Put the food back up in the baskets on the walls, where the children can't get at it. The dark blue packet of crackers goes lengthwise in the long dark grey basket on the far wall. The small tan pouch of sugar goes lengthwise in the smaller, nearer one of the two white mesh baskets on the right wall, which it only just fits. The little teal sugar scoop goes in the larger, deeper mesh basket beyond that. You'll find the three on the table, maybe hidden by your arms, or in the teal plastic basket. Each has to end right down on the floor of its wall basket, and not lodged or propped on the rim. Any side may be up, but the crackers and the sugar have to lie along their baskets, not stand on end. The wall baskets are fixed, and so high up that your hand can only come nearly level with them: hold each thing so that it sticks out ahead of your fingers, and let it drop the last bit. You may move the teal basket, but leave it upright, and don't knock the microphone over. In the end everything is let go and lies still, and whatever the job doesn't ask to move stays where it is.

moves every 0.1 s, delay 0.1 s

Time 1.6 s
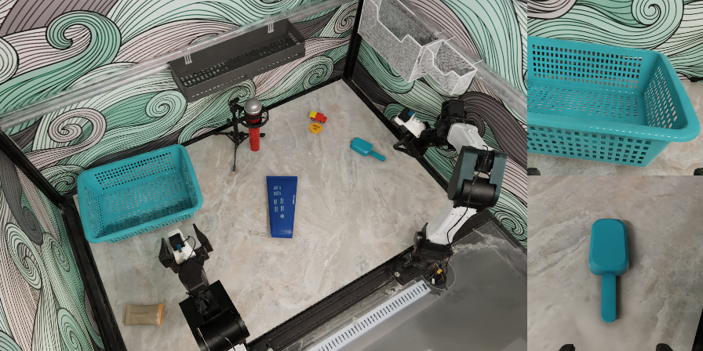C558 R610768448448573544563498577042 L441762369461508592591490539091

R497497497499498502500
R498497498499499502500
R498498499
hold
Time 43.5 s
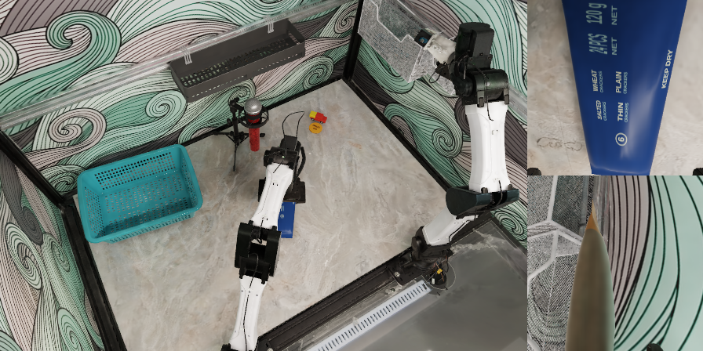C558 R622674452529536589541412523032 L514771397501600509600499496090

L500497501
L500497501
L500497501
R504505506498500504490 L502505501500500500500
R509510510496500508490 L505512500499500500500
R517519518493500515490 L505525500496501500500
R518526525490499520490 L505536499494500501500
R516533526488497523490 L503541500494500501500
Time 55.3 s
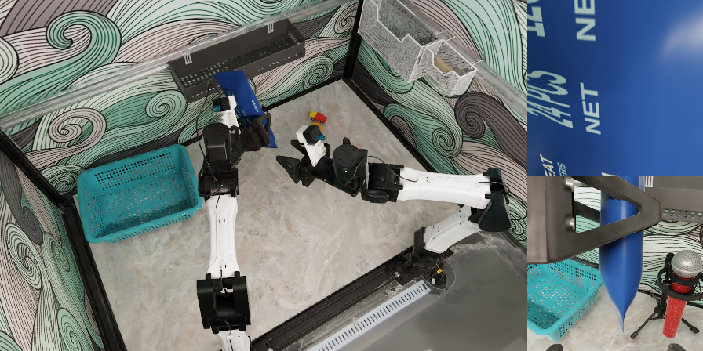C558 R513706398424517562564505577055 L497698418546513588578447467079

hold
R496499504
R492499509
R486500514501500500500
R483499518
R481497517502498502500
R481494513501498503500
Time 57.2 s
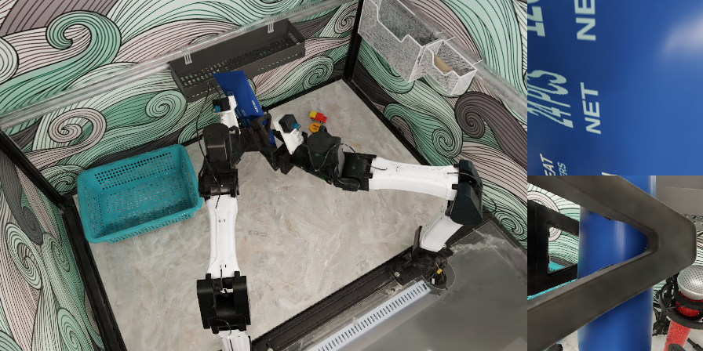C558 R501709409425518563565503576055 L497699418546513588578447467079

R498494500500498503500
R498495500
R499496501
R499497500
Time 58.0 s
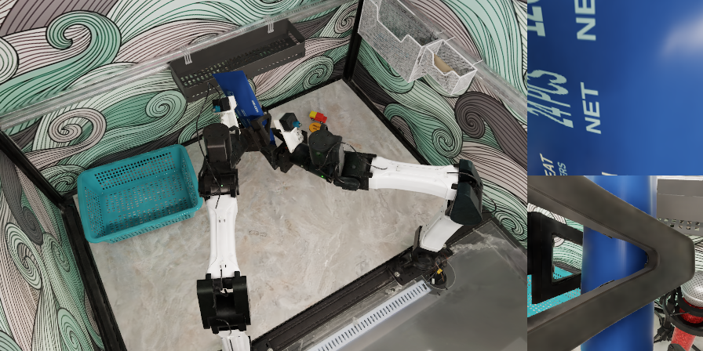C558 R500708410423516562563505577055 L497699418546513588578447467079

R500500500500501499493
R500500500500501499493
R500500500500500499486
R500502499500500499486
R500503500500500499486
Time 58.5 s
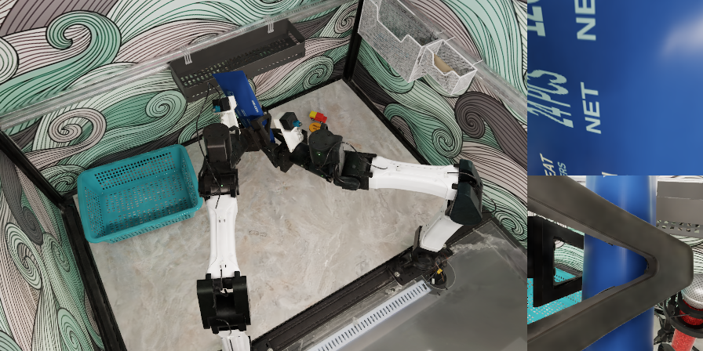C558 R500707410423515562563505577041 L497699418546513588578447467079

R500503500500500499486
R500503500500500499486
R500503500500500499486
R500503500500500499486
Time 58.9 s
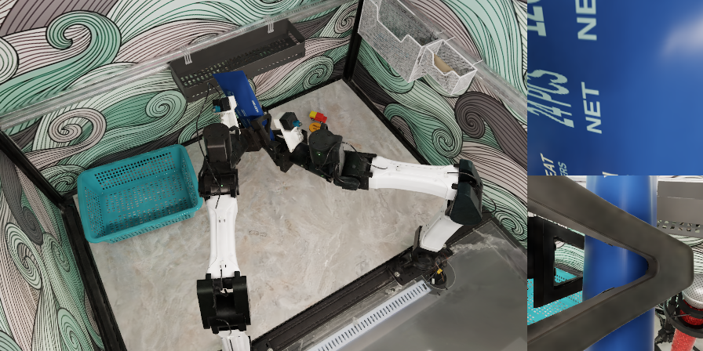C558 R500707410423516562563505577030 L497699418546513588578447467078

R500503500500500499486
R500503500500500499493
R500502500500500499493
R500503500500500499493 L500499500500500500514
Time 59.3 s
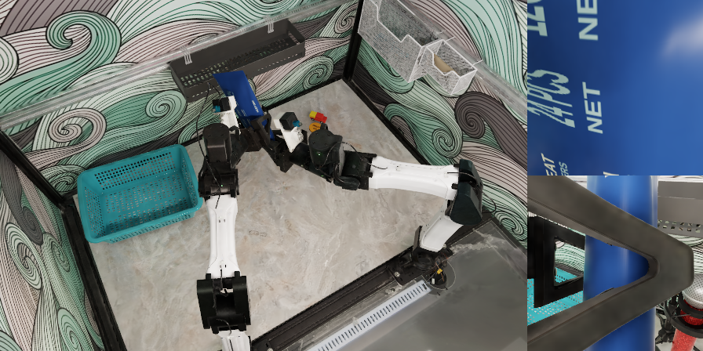C558 R500707409423516562563505577029 L497699418546514588578447467078

R500502500 L500499500500500500513
R500502500 L500499500500500500510
hold
hold
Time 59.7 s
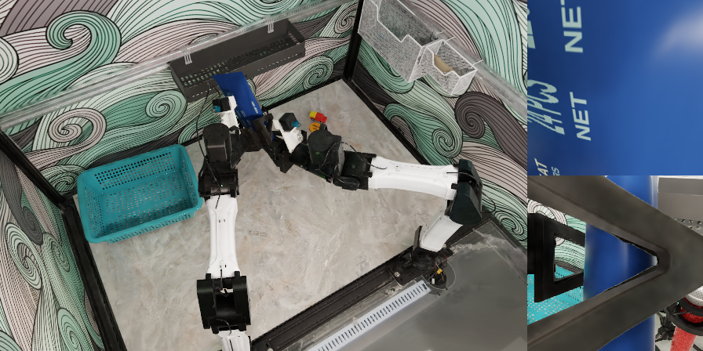C558 R500708410423517562563505577029 L497699418546514588578447468090

hold
L496498493
L492496485
L483493474502500502500
L473490466503500504500
R501498500 L463487475507499511500
R501497500 L456489489509497517500
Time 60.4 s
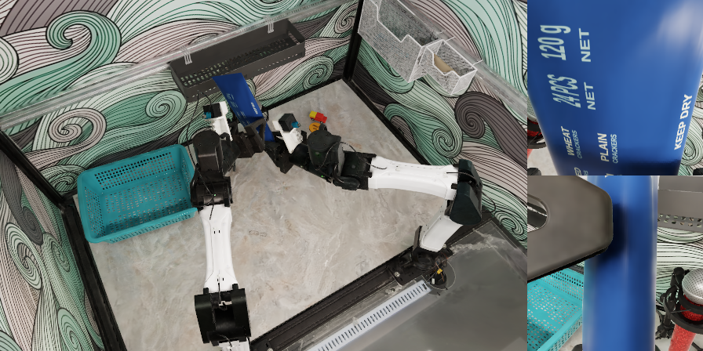C558 R500708409423518562563504577029 L490694410544510589580450467090

R502494505504501500490 L452495509511496523500
R504492509507501498490 L450495523513496528500
R509486522516502493490 L454496530513496527500
R513479533524503489490 L459503532511496525500
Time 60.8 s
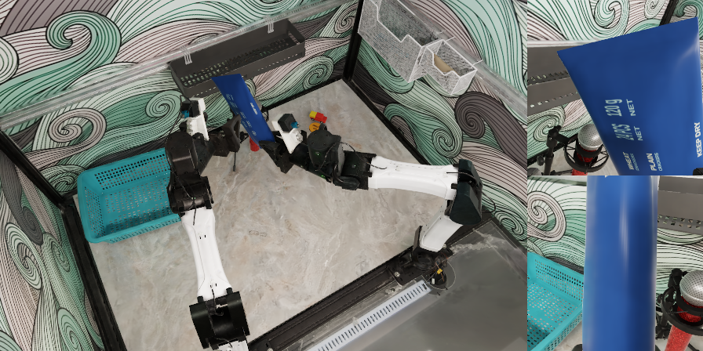C558 R501708410424518562563499577029 L474686410536504593590474466090

R517470544532502485490 L472508526507498519500
R516462547538501482490 L480507520505499515500
R515454547542500481490 L488508514503500509500
R514451545544499481490 L492509510501500505500
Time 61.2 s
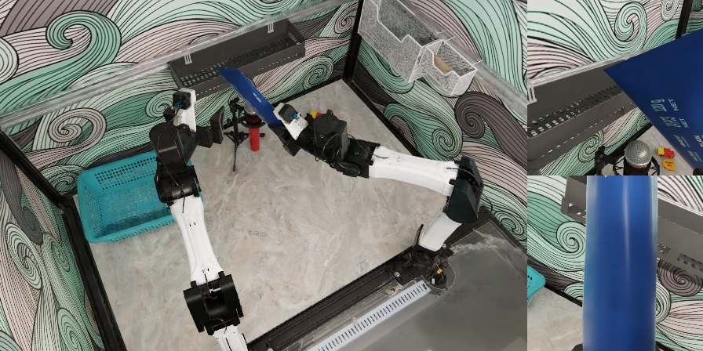C558 R507706426431514571564467569029 L466684416533501594594495467090

R514451543545498480490 L494512509
R514452543545498479490 L494514509
R514451543545497479490 L494515509497500500500
R513450542546497479490 L494515509497500500500
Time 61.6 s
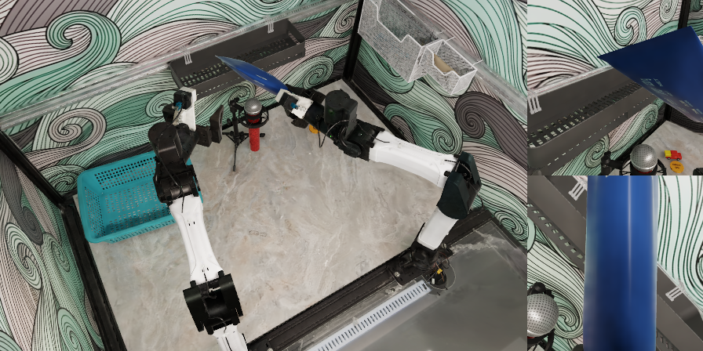C558 R514697443434503575551428548029 L466683417533500594594500467090

R513450541546497479490 L494514508497499499500
R513450539546497479490 L496509505
R511452538545497480490 L499503502
R510454537544497480490
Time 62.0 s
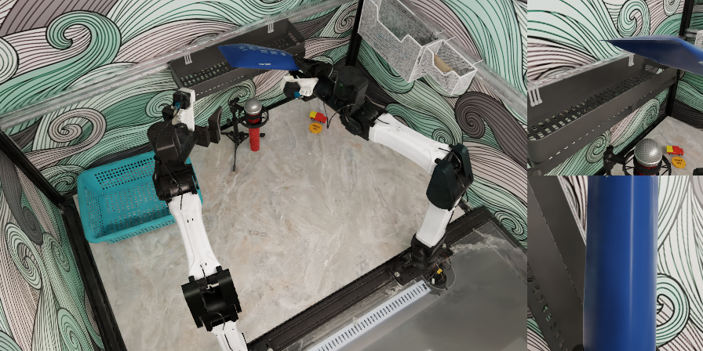C558 R520688460433490574530406515029 L465687419533502594594499467090

R506459536541497482490
R502463535537497483490
R496471534531496486490
R492476534526496488490
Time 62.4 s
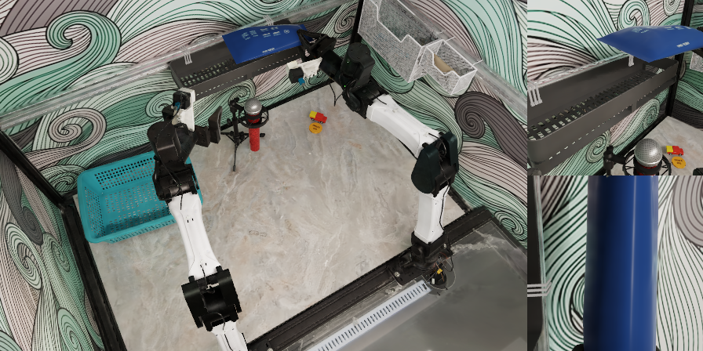C558 R523680476430479568510403480029 L465687419533502594594499467090

R486486531517497493490
R482495528509497495490
R484501520503497497490
R488503514500498498490
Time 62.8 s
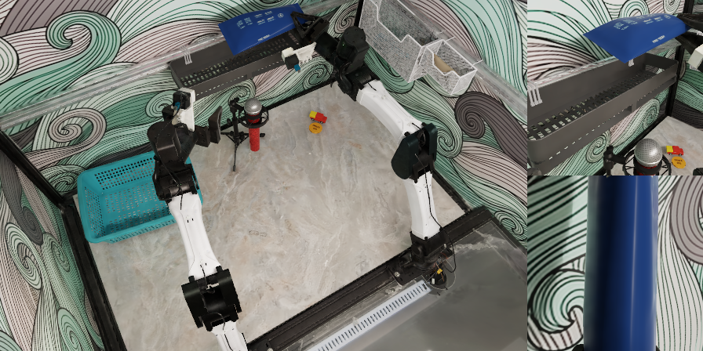C558 R519676488427472562503407462029 L465687419533502594594499467090

R494502505
R498497500
R500495498
R500493497
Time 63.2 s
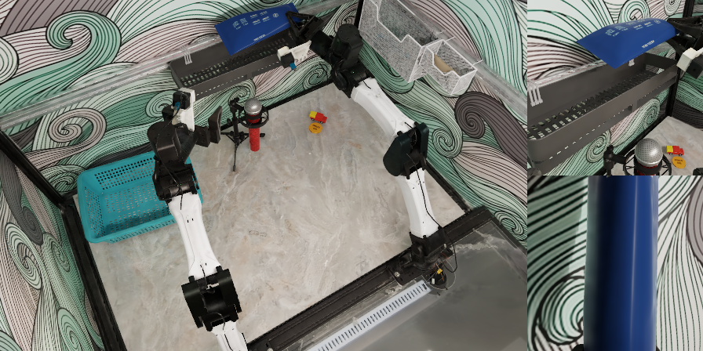C558 R517679491426474562502407463029 L464687419533502594594498467090

R500493497
R500493497
R500495498
R500497499
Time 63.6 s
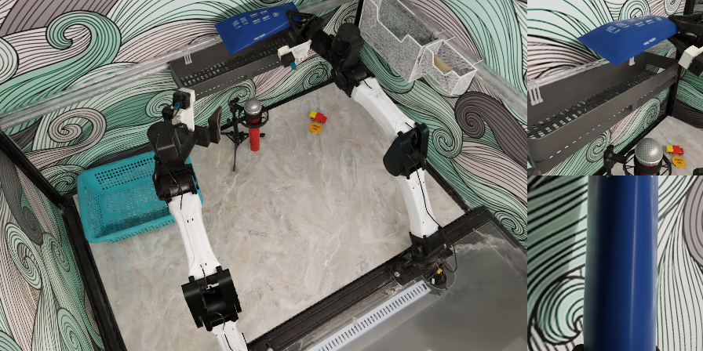C558 R517677490426474561502407463029 L464687419533502594594498467090

hold
R499503501
R499503501
R500502501
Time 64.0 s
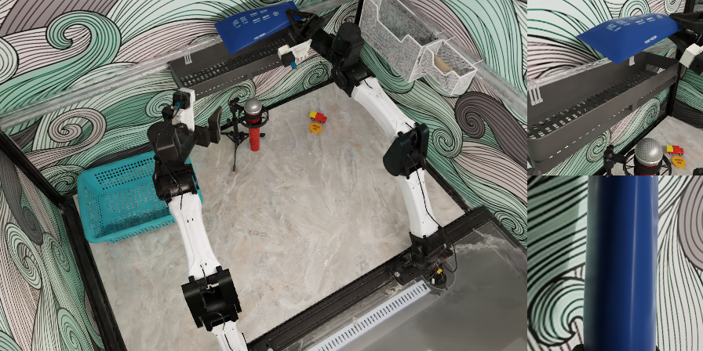C558 R517676490425473561502407462029 L464687419533502594594498467090

hold
hold
R499507502501498498490
R498513504502497497490
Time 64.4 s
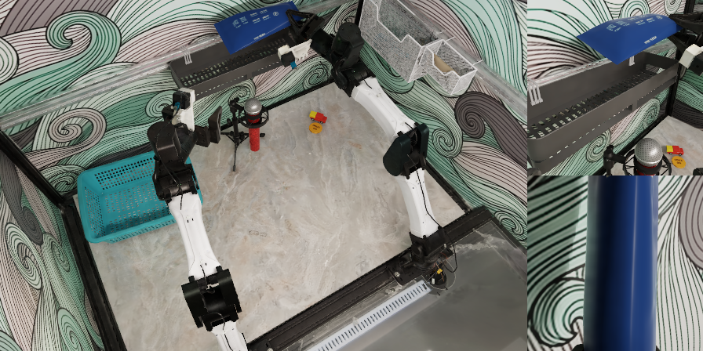C558 R517677490425473561503407463029 L464687419533502594594498467090

R499513505502497497490
R499515507504498495490
R499514506505499494490
R499512505506499493490
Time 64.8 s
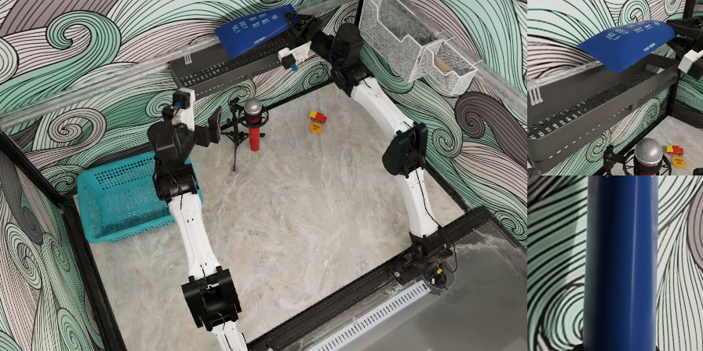C558 R516680491423476558501407463029 L464687419533502594594498467090

R499508503505499494490
R500506503506499494490
R500504503507500493490
R501504503507500492490
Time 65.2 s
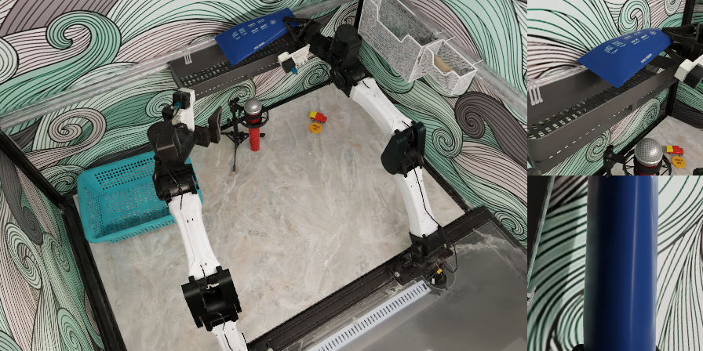C558 R515684492420478556497408460029 L464687419533502594594498467090

R501504503507500492490
R500504503506500492490
R501504503505501494490
R501503502503501495490
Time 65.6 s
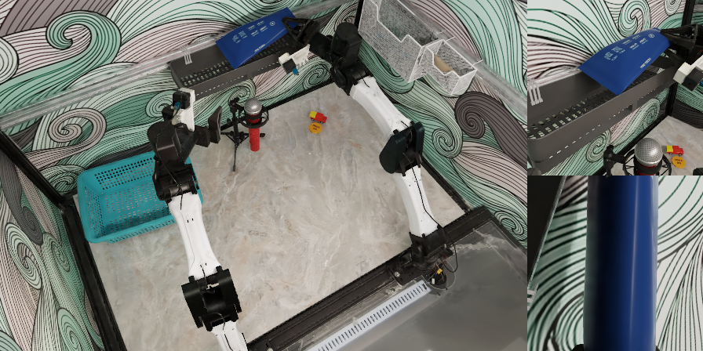C558 R515685493419480555493411456029 L464687419533502594594498467090

R501503501502501496490
R502501501502501497490
R502500501502501498490
R502499501
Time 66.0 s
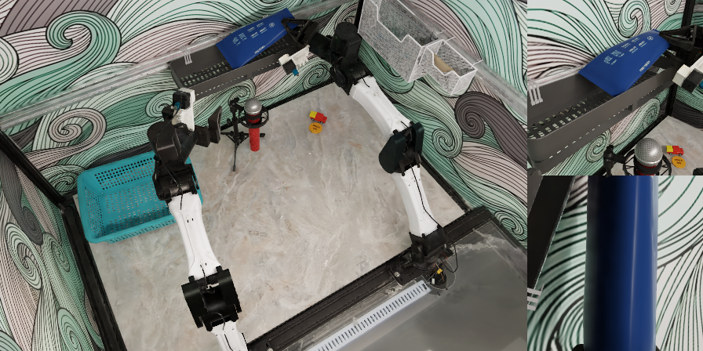C558 R515686493418482555490411456029 L464687419533502594594498467090

R502498501
R502498500
R501498500
hold
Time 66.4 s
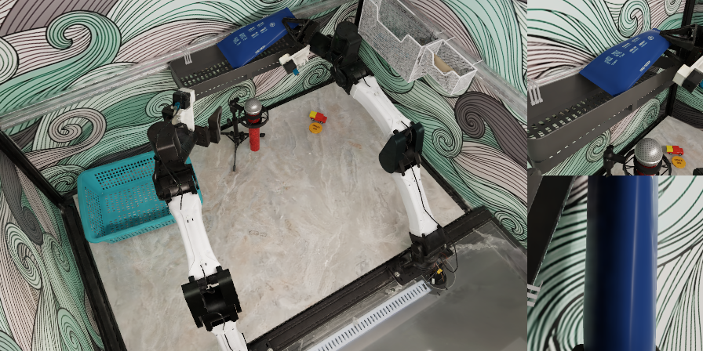C558 R515685493418482555489412454029 L464687419533502594594498467090

hold
hold
R500500500500500500519
R500500500500500500519
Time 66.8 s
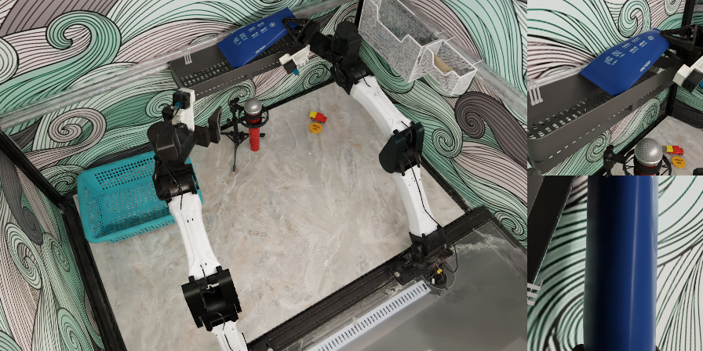C558 R515685493418482555489412454031 L464687419533502594594498467090

R500500500500500500514
hold
hold
hold
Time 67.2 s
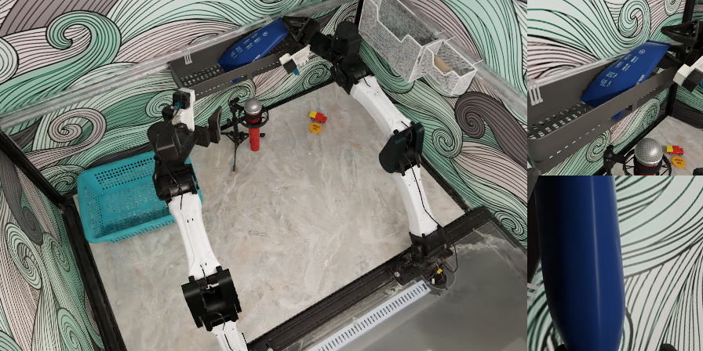C558 R515685493418482555489412454047 L464687419533502594594498467090

hold
hold
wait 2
R504499494
R509497487
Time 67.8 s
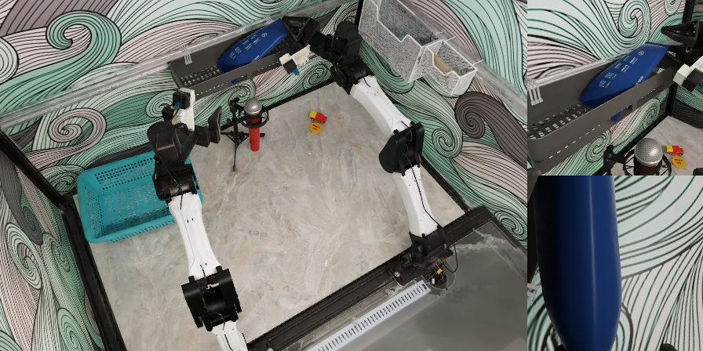C558 R515685493418481555489412454047 L464687419533502594594498467090

R519493474
R528487463
R533478457
R533468454505499503500
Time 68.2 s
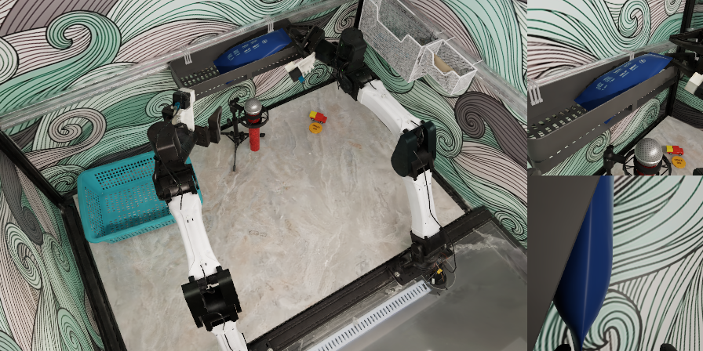C558 R520689487418487556486410459047 L464687419533502594594498467090

R526466460507499504500
R518473469505498503500
R510485482503498502500
R505495491
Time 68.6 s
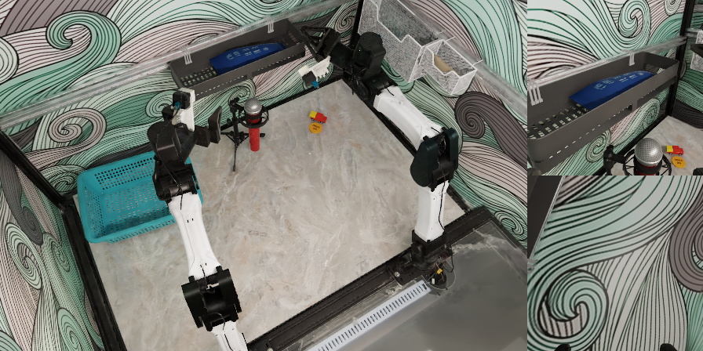C558 R527681477419482555488412454047 L464687419533502594594498467090

R503499494
R503498494
R502498494
R502498494
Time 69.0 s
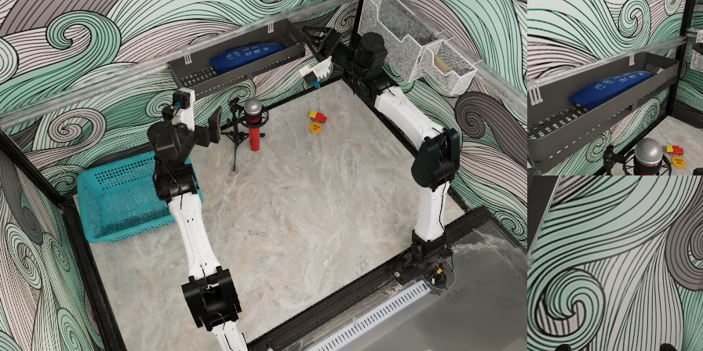C558 R528681477418482555488412454047 L464687419533502594594498467090

R503496494
R503494494
R503492495
R502495497
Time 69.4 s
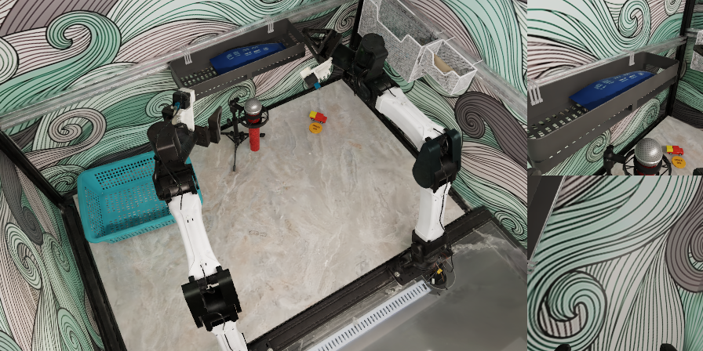C558 R528681475418482554489412454047 L464687419533502594594498467090

hold
R499503502
R499504502
R499503502
R499503502
R499503502
R499503502
R499503502
R499503502
R499503502
R499503502
R499503502
R499503502
R499503502
R499503502
R499502502
R499503502
R499502502
R499502501
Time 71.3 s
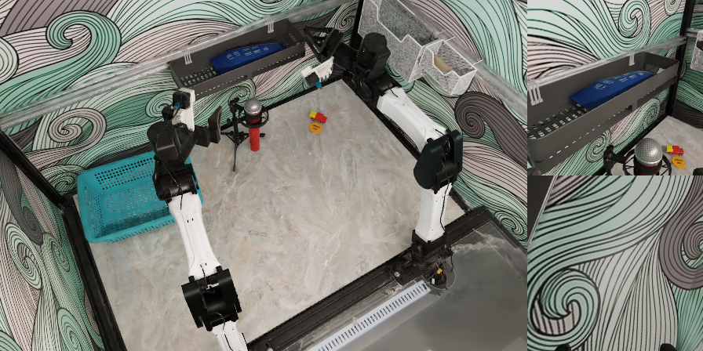C558 R528679475418481554489412453047 L464687419533502594594498467090

hold
hold
hold
hold
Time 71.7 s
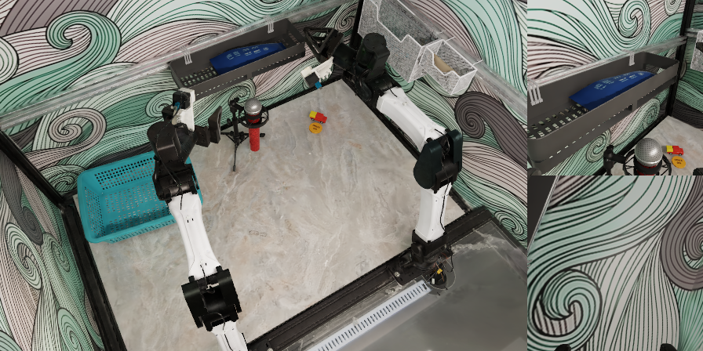C558 R528680475418481554489412454047 L464687419533502594594498467090

done
